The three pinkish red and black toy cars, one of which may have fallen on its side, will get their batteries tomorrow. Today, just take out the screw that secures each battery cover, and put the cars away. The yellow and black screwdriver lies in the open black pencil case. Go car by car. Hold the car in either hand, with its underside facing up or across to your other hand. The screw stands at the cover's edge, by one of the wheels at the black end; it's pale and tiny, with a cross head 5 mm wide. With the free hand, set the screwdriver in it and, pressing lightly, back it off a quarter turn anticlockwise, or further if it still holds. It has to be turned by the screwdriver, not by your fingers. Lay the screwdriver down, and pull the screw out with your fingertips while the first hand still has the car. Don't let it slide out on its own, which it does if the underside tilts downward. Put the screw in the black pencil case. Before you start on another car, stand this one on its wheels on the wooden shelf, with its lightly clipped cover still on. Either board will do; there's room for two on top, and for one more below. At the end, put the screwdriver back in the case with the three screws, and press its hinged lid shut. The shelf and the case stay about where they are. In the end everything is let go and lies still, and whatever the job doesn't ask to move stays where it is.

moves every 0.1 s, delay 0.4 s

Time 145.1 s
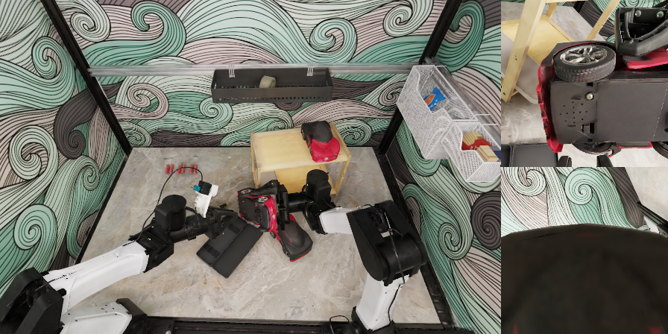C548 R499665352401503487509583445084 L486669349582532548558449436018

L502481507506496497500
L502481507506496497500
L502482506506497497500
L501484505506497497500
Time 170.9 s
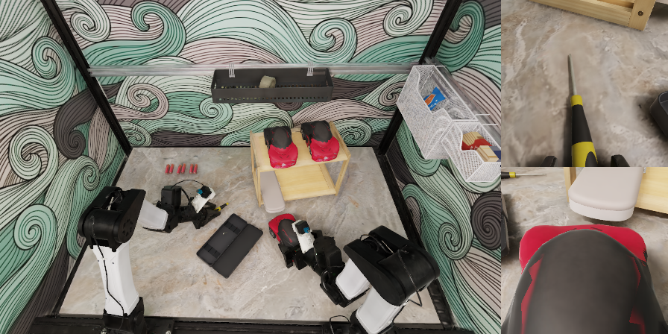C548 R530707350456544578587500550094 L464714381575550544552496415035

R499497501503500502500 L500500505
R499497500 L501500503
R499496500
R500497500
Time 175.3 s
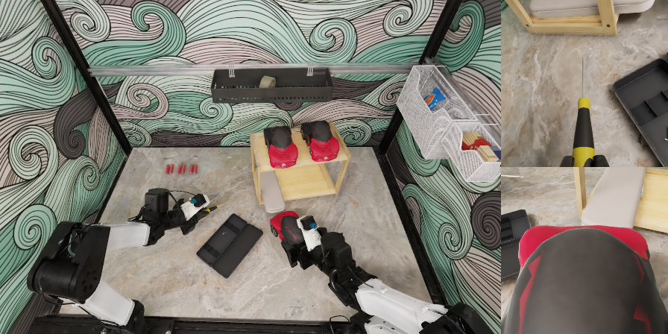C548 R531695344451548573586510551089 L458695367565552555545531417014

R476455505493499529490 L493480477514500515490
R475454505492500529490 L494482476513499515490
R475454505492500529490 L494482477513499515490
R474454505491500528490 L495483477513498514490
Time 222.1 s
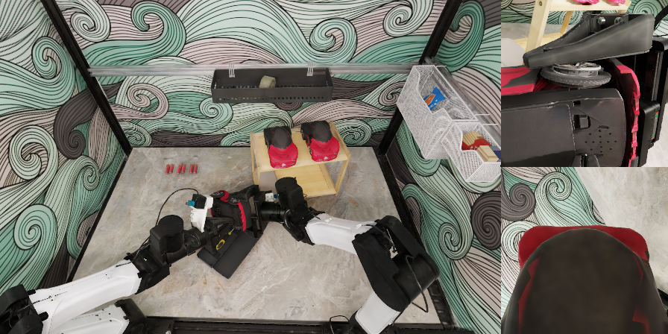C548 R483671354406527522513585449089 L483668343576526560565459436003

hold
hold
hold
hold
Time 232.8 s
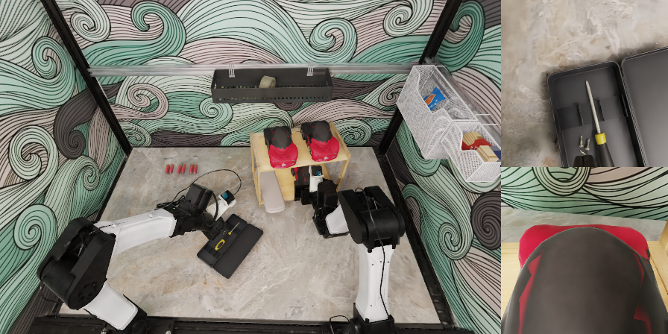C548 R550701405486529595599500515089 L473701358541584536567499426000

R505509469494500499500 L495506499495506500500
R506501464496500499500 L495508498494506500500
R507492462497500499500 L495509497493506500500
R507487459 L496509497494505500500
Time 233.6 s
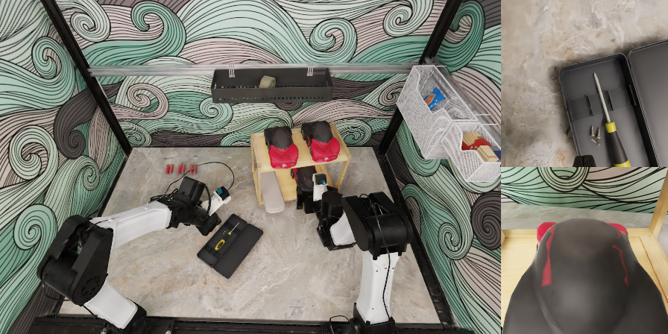C548 R552698393486528595599500515094 L469700360544585529564493423000

R487492474486497520500 L495509498494505500500
R479501470483496523500 L495509497494505500500
R471518465478495524500 L495509496493506500500
R464528463476494524500 L495509496493506499500
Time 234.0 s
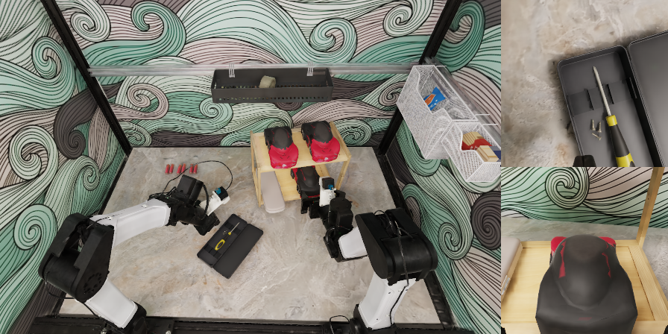C548 R552686385484521596599504515094 L468701360545585526562491422000

R462532462476494523500 L495509496493505499500
R463531463476495522500 L496510495493505499500
R474528470480497516500 L498510495494505499500
R476526470480498514500 L499510495494505499500
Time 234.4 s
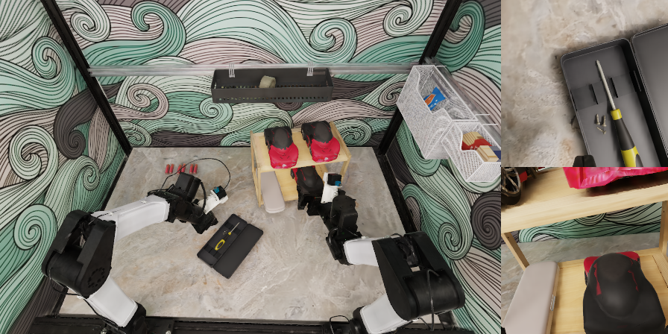C548 R544678378474521594594528520094 L466701360546586522559488420000

R474527469480497513500 L499510495494505499500
R477527471481497511500 L499510496494504499500
R476527470480497511500 L499510496494504499500
R477528469479497512500 L498511495494504499500
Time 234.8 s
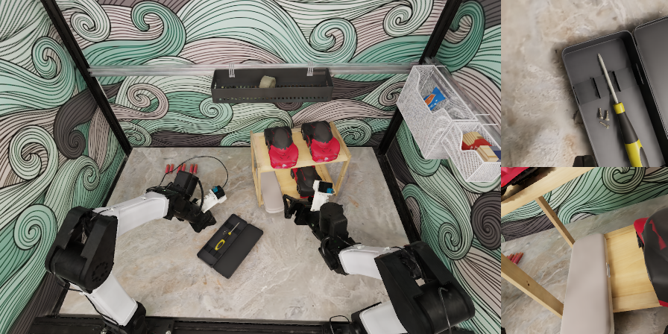C548 R532680370462525589584549522094 L465702360547587518557486419000

R480526471482497509500 L499510495494504499500
R480527469481496511500 L498510495494504499500
R479526468480496512500 L498510495493505499500
R476526464478495515500 L498511495493505499500
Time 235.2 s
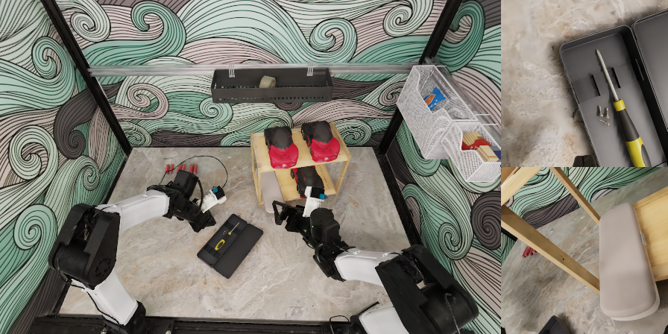C548 R522682363452528583574564521094 L465703360547587514556484418000

R475524464478495516500 L498512495493505498500
R480524464478495517500 L499513493493504498500
R482525464478495517500 L500513492494504498500
R486525464477496518500 L501513493494503499500
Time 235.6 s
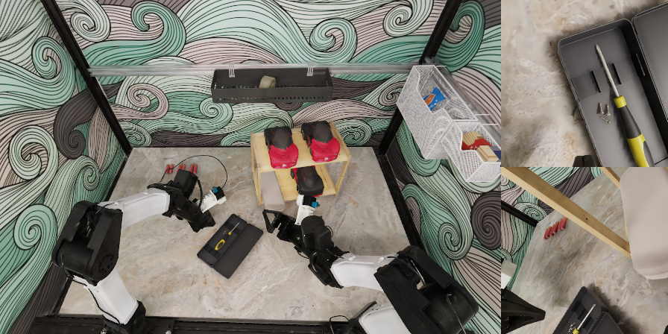C548 R513685355442530576562577516094 L464704360547587511554481418000

R487523465478496518500 L502513493495503499500
R488521468479496518500 L502514494495503499500
R489520472481497516500 L502514494496503498500
R492517478484498513500 L502513494496502498500
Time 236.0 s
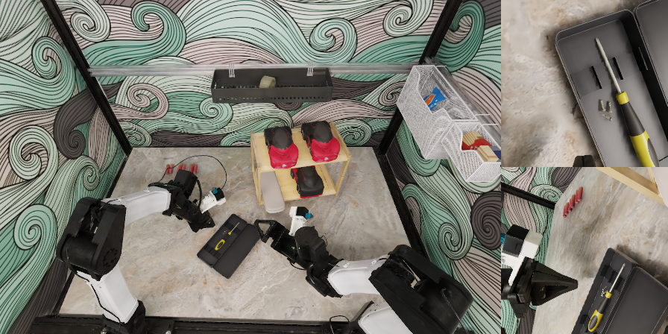C548 R505688346432529567545589506094 L464706360548587508552479417000

R493515484488499509500 L503512494496502498500
R495514490491499506500 L502513493496502499500
R497517492493499503500 L502514492496502499500
R499517493494499500500 L502514492496502499500
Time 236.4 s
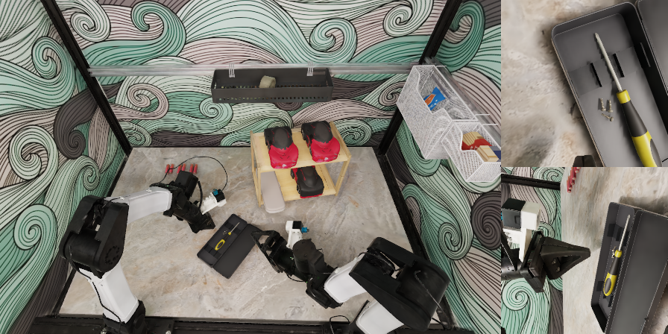C548 R501693338425527560528596492094 L464708360548588506551478417000

R499517494495499499500 L502515491495502499500
R499517495496499497500 L501517490495502499500
R499521496496499496500 L501517489494502499500
R499519497496499496500 L501516489495502499500
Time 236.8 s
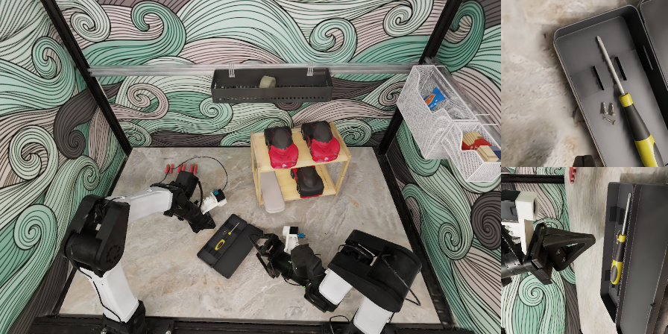C548 R499694337423523559520597487094 L464708360548587507551479417000

R499516497496499496500 L502515489495502499500
R500512497497499496500 L501514489495502499500
R501512496497499496500 L501514489494502499500
R501514496496499495500 L500514488494502499500
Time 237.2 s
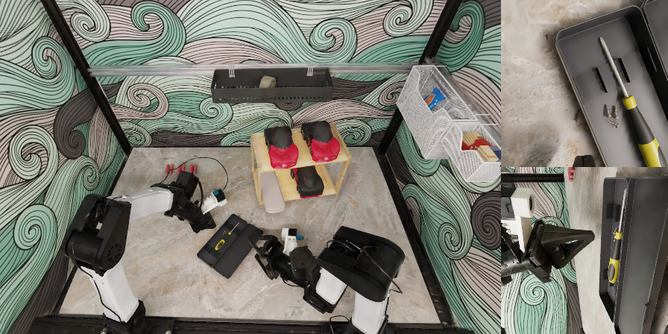C548 R498696337422523558519597487094 L464709361548587507551479417000

R502516495496499495500 L501514488494502499500
R502516495496500495500 L500511490495502499500
R502514496496500495500 L501506493497502499500
R502510497497500496500 L501502497
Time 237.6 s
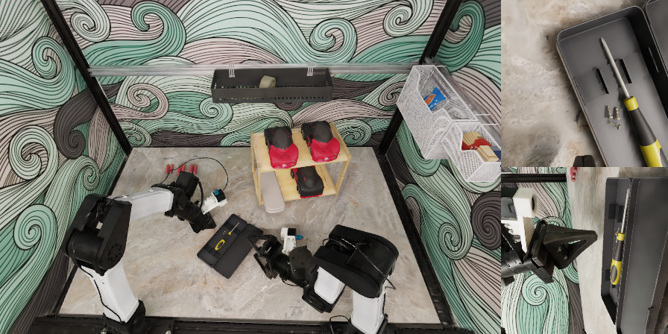C548 R497696337422521559517598488094 L464710360548587506551478417000

R503507499498500497500 L500500498
R502502500
hold
R501498501
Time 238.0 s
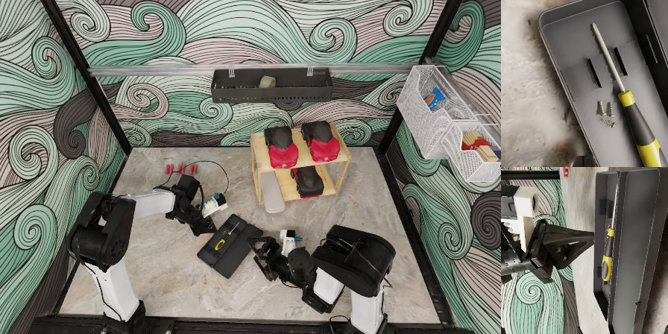C548 R497699336422525557520597485094 L464712358549587502550474417000

R501496501
R501496501
R500497500
hold
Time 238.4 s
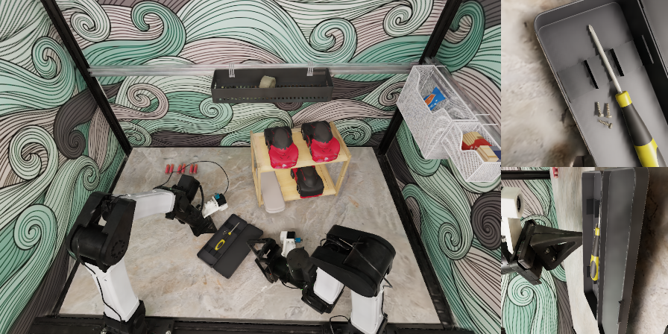C548 R497701335423528557523596483094 L465712358550587502549474417000

hold
hold
R496502504
R492505507
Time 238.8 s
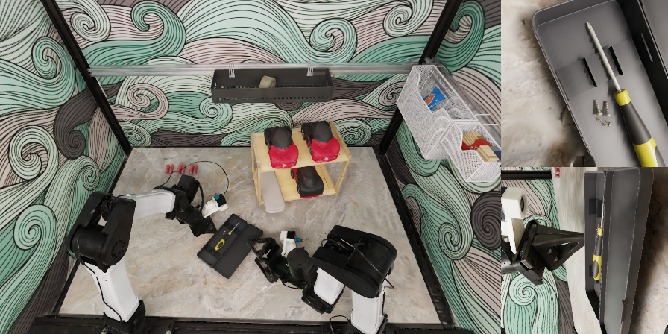C548 R498700335422528557522596483094 L465712358550587501549474417000

R483505513
R476504518501499502500
R473501519502499503500
R476503518502499502500
R482503512
R487501508501500502500
R491494504499500499500
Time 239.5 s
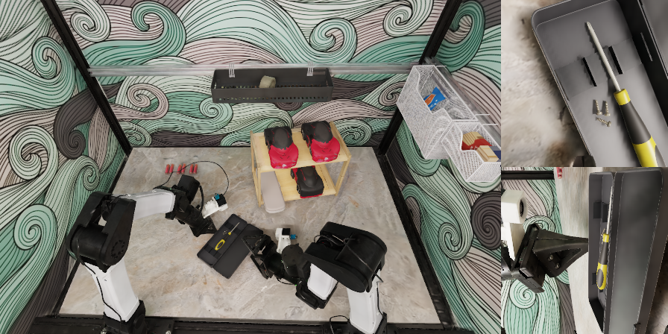C548 R492700340422525557520597485094 L465712358550587501549474417000

R493487503497500496500
R491479504497500497500
R490474504
R487481506
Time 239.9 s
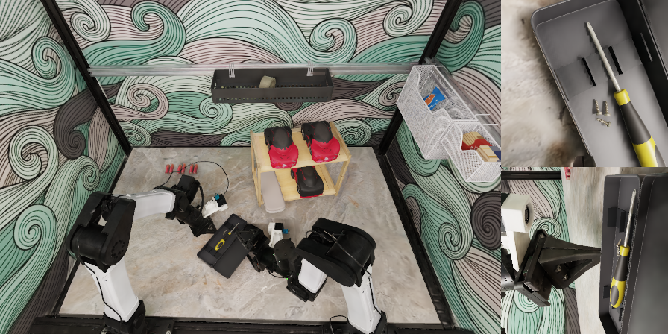C548 R488700344422524557519597486094 L465712358550587501549474417000

R486488507497500497500
R482489510497500497500
R479487512
R477489514
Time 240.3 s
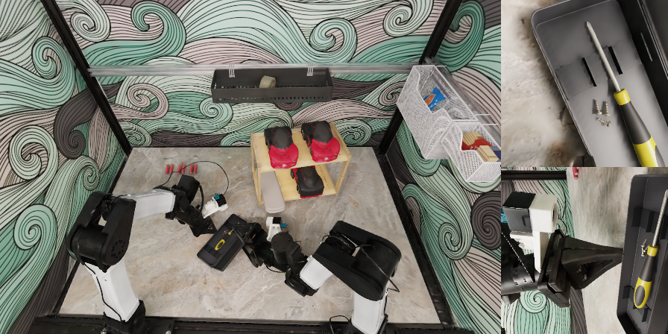C548 R486692345421524557520597486094 L465712358550587501549474417000

R477492515
R477499515
R479508514
R484515510498501497500
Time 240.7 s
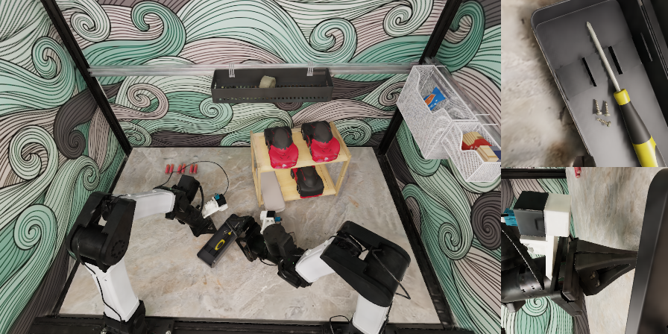C548 R481688348422526556522596485094 L465712358550587501549474417000

R488517507498501497500
R489514506
R489512506
R490509506
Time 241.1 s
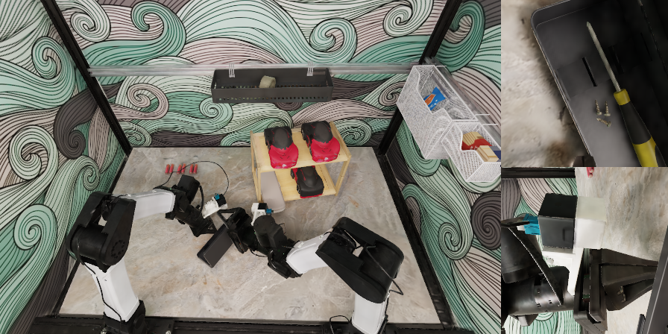C548 R475685352421525556520597486094 L465712358550587501549474417000

R492508505
R493507504
R493507504
R493505504
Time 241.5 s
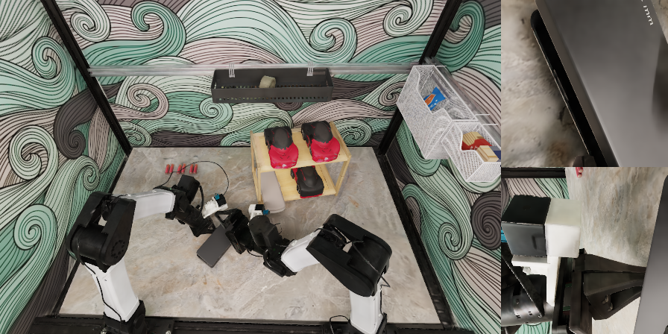C548 R473690354422528556523596484094 L465712358550587501549474417000

R493502504
R493499504
R494498503
R494499503
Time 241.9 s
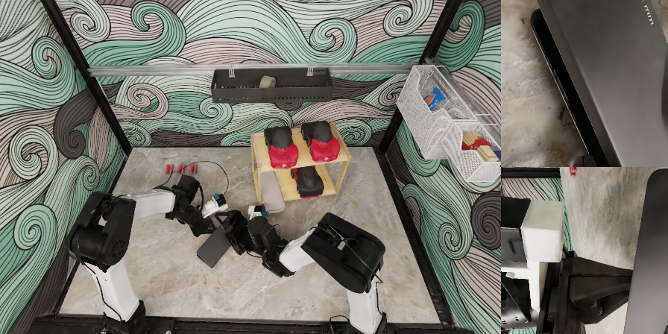C548 R473693354422529556524596483094 L465712358550587501549474417000

R494500503
R495500502
R497500502
hold
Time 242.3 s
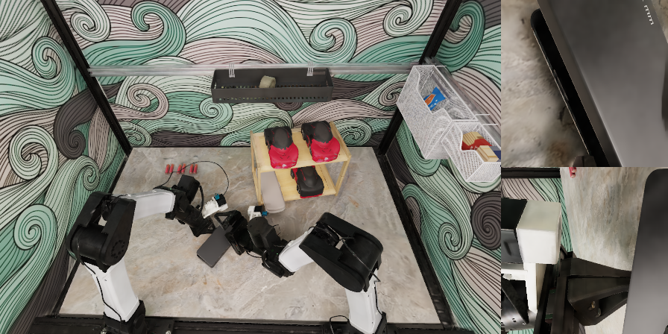C548 R472693354422529556523596484094 L465712358550587501549474417000

hold
hold
hold
hold
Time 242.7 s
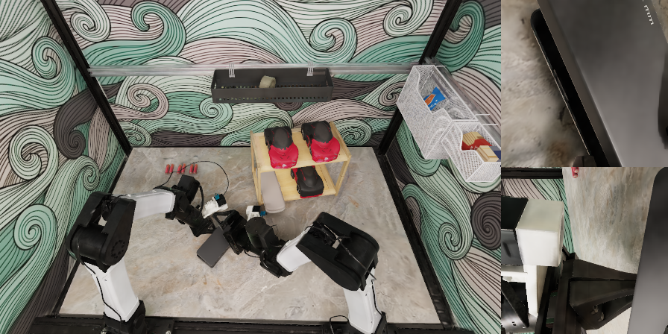C548 R471693355422527557523596484094 L465712358550587501549474417000

R512496491 L499491501500498503500
R523491483 L498481502500497506500
R530488478 L498475503500497507500
R533478476 L498468506501496510500
R533475476 L498466505501495513500
R534482476 L497468502500494514500
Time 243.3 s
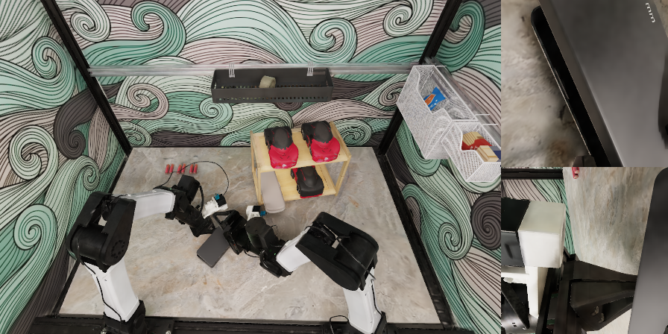C548 R472694354422528556523596484094 L464713357548588501550474417000

R535487475 L497470499499493515500
R536491474 L496470496499492516500
R535493475497500498500 L497471496499493516500
R536494474497500498500 L501475492499492517500
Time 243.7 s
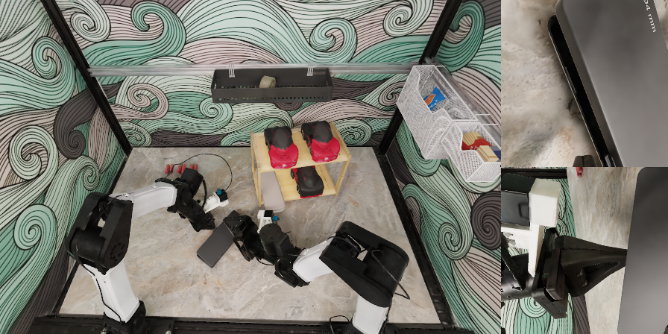C548 R483686346422525557521597486094 L464706359537593501555479419000

R537496474497500497500 L505480489499492518500
R535501475496500496500 L505487486499492517500
R525507483495499496500 L504500487498491516500
R514516491495499495500 L501513490498491516500
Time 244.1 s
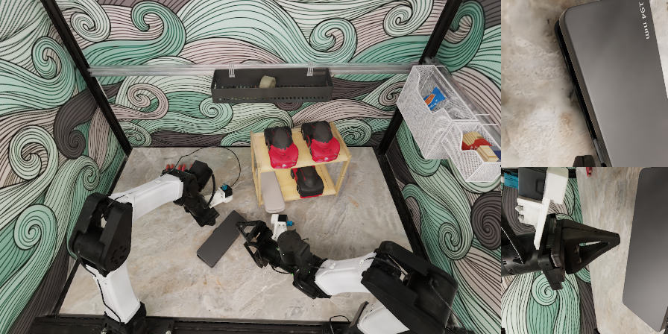C548 R491680339421523557519597487094 L465700359525597501560486421000

R508522495494499494500 L498520495499492512500
R506520494495499494500 L497521499500494508500
R506516495496499496500 L496517502502496504500
R505513495497499497500 L497517502502497502500
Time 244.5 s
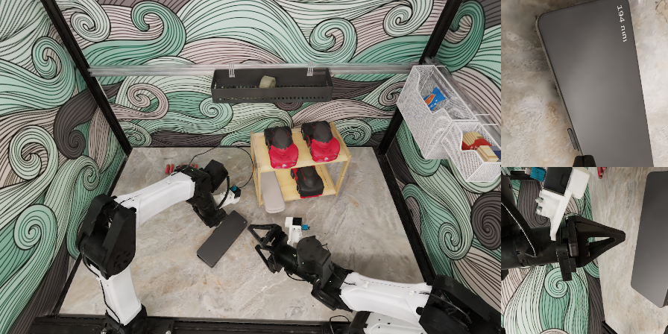C548 R499674334421520559517598489094 L468698355511599501565494424000

R504509496498499498500 L498515502
R502503498 L498514502
R501499499 L498515501
R501497500 L498516501
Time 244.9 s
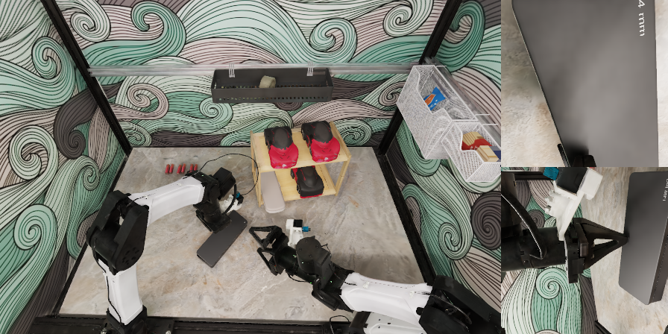C548 R500678333422525558520597486094 L468704354503600500568498427000

L498514500
L498512500
L498509501
L498509501
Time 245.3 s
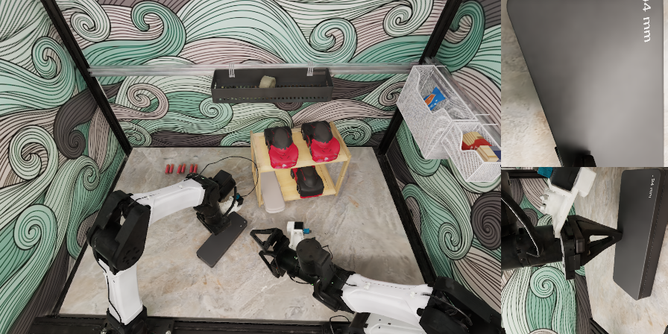C548 R501680332422527557522596484094 L468707354503600501568498427000

L498509501
L498509501
L498509501
L499509501
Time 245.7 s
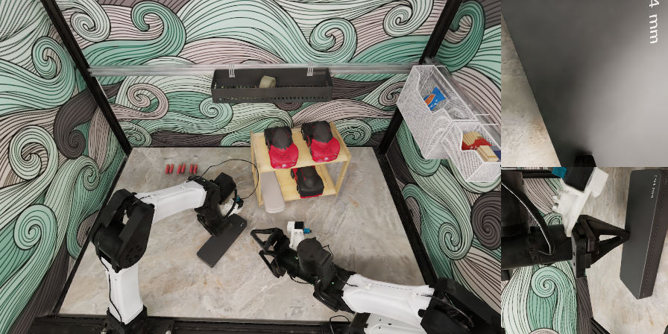C548 R501679332422527557522596484094 L468709354503600500568498427000

L499509500
L499509500
L498509501
L498509501
L498497501
L498486501
L499475501504500497500
L500464502508501492500
L497457503513503486540
L492457501516504481540
L485467500517506479540
L484475502517507478519
L485480503518508477512
L486480505520509477500
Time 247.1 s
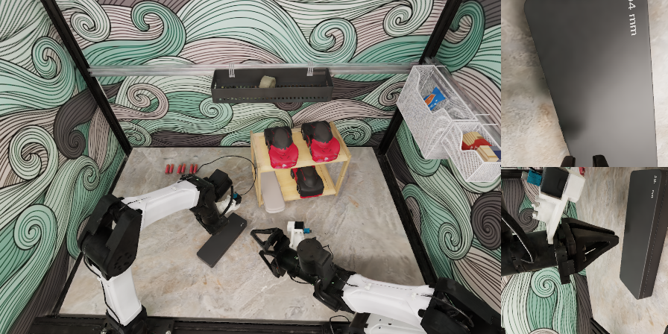C548 R501679332422527557522596484094 L467702353509599506568498427026

L487480505522510476500
L487478506523511475500
L487478506524512475500
L488478505524512475500
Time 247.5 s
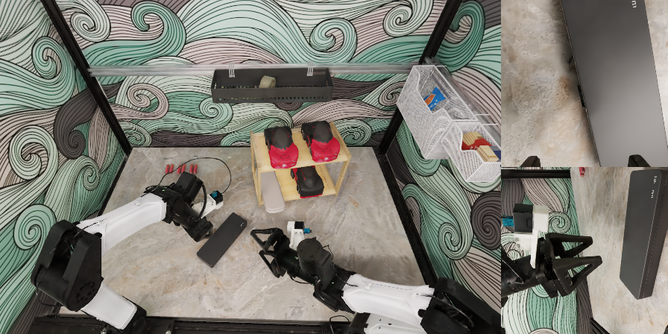C548 R501679332422527557522596484094 L457697351530593519566494425057

L490478504524513477500
L494477503523513479500
L497477503521512482500
L502479503517511487500
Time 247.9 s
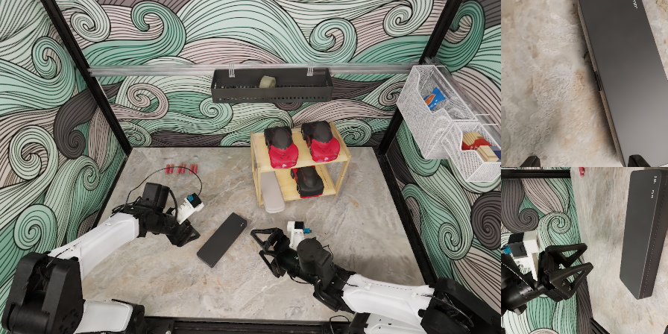C548 R501679332422527557522596484094 L448695350550580532563492423057

L502481501516509489500
L501483501514508491500
L498486499513506491500
L497485500512506491500
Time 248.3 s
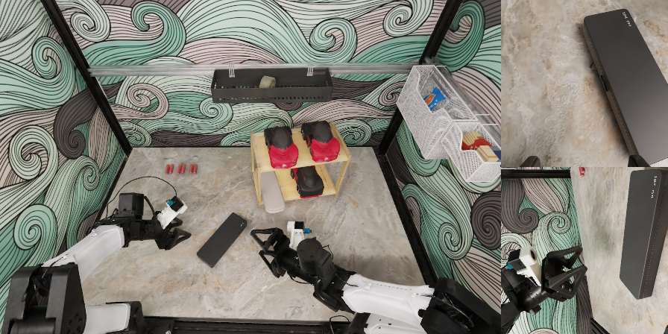C548 R501679332422527557522596484094 L443693351564566539558492419057

L497487499512506491500
L497488499511506491500
L500491498509506493500
L503491498507505495500
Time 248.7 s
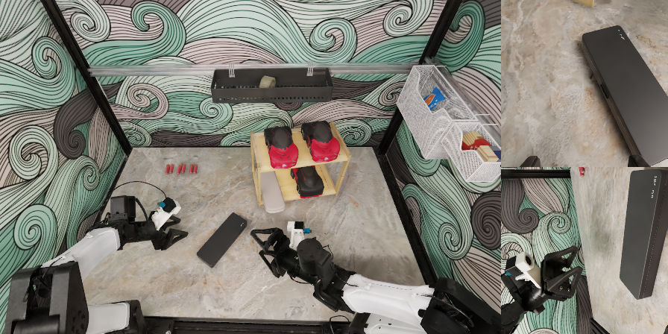C548 R501679332422527557522596484094 L442691351569559542555494417057

L505491498506504496500
L504492499505503497500
L503493499505503497500
L503493499505502497500
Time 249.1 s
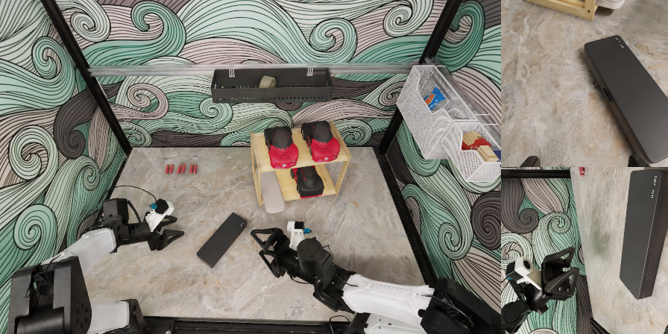C548 R501679332422527557522596484094 L440690351574552543552496415057

L502494499504502498500
L502495500503501499500
L500495501
L500497501
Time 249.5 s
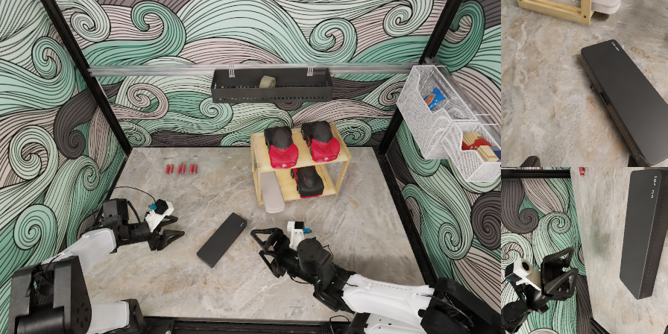C548 R501679332422527557522596484094 L441689350576549543551497414057

hold
hold
hold
hold
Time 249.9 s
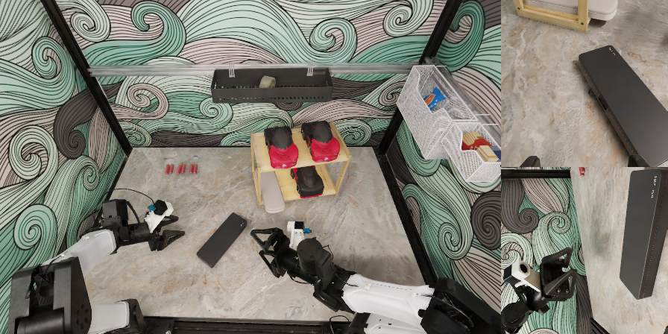C548 R501679332422527557522596484094 L441688350577547543550499413057

hold
hold
hold
hold
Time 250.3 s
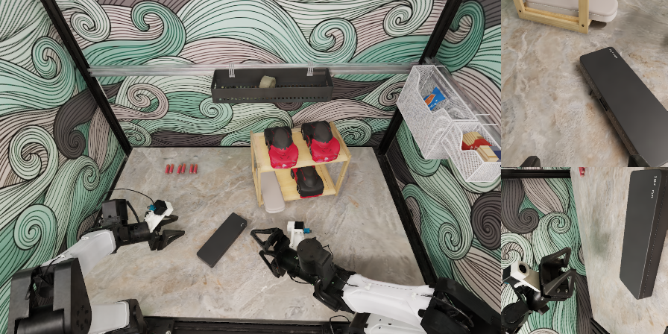C548 R501679332422527557522596484094 L441688350577547544550499413057

hold
hold
hold
hold
